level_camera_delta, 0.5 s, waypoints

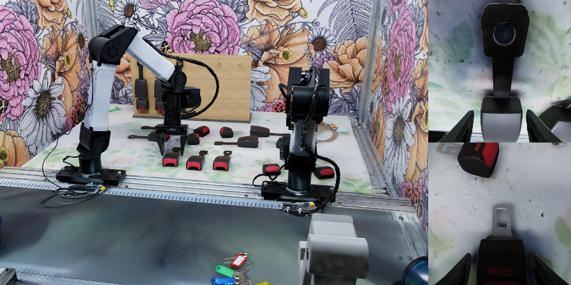R 264 577 1268, 5 79 61, 100 -1 -8, 67. L -139 566 1304, -1 97 -23, 100 0 -6, 59. Camera 595, 0 38 93, 100 0 0

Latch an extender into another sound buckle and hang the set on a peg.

R500500500500500500501 L502512502500500500501
